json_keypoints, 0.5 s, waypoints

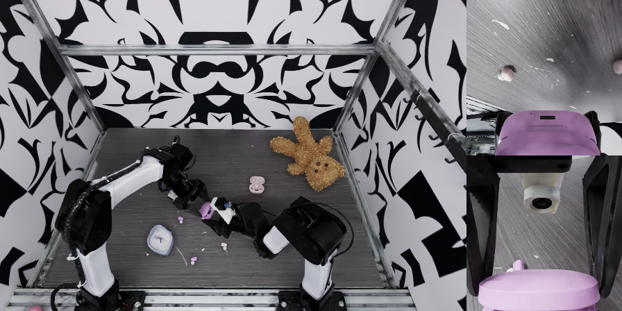R 261 15 88, 40 88 -23, 91 -42 -1, 58. L 271 36 117, -27 -58 -77, 90 -43 1, 59. Camera -116 -61 891, 62 -1 -78, 0 -100 1
{"right": {"points": [212.3, -91.1, 115.8, 225.6, 31.3, 88.1, 296.1, -1.2, 87.5]}, "left": {"points": [303.5, 106.2, 209.1, 306.1, 19.4, 117.5, 235.2, 53.3, 117.0]}}

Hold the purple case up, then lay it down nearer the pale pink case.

{"right": {"points": [211.3, -91.8, 112.8, 228.7, 27.8, 82.3, 289.8, -0.2, 81.3]}, "left": {"points": [318.3, 138.9, 169.7, 306.4, 28.8, 110.7, 240.1, 60.6, 110.4]}}
